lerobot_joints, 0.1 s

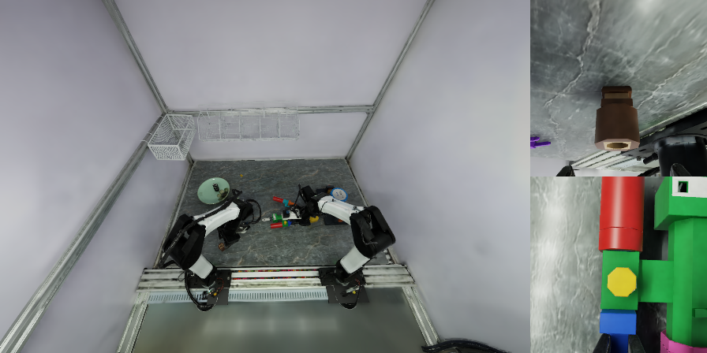R joints 24 96 55 -41 -29 -71, 247 -106 43, -6 50 -86, 99 12 0, 12. L joints -35 92 58 -83 -11 18, 142 241 77, -29 41 -86, -83 -55 2, 54. Camera -108 38 889, 62 0 -78, -2 -100 -1
{"right_j1.pos": 23.6, "right_j2.pos": 95.6, "right_j3.pos": 54.8, "right_j4.pos": -40.9, "right_j5.pos": -28.8, "right_j6.pos": -71.5, "right_grip.pos": 12, "left_j1.pos": -35.0, "left_j2.pos": 92.2, "left_j3.pos": 57.6, "left_j4.pos": -83.2, "left_j5.pos": -10.6, "left_j6.pos": 18.5, "left_grip.pos": 58}

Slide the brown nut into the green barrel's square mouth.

{"right_j1.pos": 23.6, "right_j2.pos": 95.6, "right_j3.pos": 54.8, "right_j4.pos": -40.9, "right_j5.pos": -28.8, "right_j6.pos": -71.5, "right_grip.pos": 0, "left_j1.pos": -33.9, "left_j2.pos": 91.1, "left_j3.pos": 53.5, "left_j4.pos": -78.0, "left_j5.pos": -11.0, "left_j6.pos": 19.8, "left_grip.pos": 58}
